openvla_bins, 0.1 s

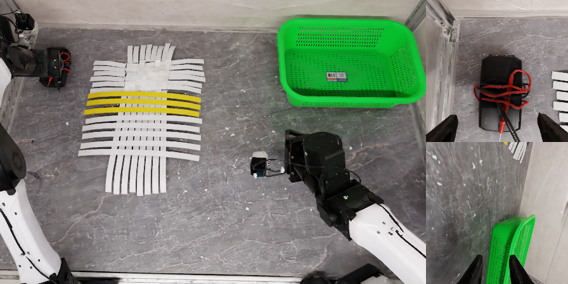R 176 -4 800, -20 -49 85, -10 -85 -52, 28. L -459 -210 940, -1 -19 98, 100 1 1, 88. Camera 859, 1 -40 -92

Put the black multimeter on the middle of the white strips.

128 128 128 128 128 128 82 129 130 138 128 129 129 255
